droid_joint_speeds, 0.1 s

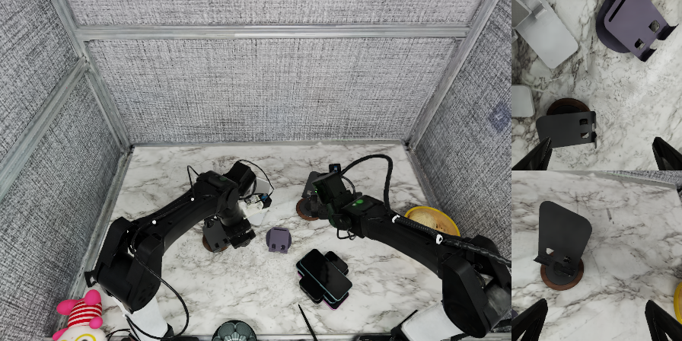R joints 32 87 58 -26 31 22, 367 -177 149, 70 -18 -70, -7 -98 18, 92. L joints -32 99 77 -59 3 29, 292 109 121, 12 -14 -98, -88 -47 -4, 91. Camera -140 57 896, 64 0 -77, -1 -100 -1

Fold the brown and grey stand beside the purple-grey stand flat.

[0.21, 0.52, 0.46, -0.15, 0.39, 0.83, 0.00, 0.31, -0.49, -0.37, 0.15, 0.01, -0.31, 0.00]
